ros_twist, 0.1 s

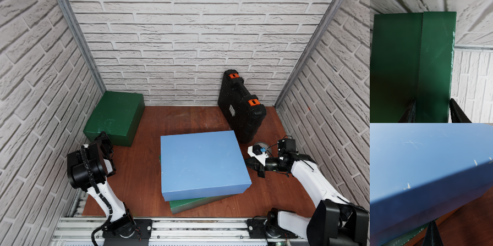R 233 -194 170, 27 85 -44, 95 -31 -1, 0. L 418 500 102, 92 32 -21, 20 7 98, 41. Camera -121 73 883, 63 -1 -78, 0 -100 1

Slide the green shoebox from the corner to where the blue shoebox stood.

right_twist: {linear: {x: 0.000, y: 0.000, z: 0.000}, angular: {x: 0.00, y: 0.00, z: 0.00}}
right_gripper: {position: 0.000}
left_twist: {linear: {x: 0.000, y: 0.000, z: 0.000}, angular: {x: 0.05, y: 0.01, z: -0.05}}
left_gripper: {position: 0.027}
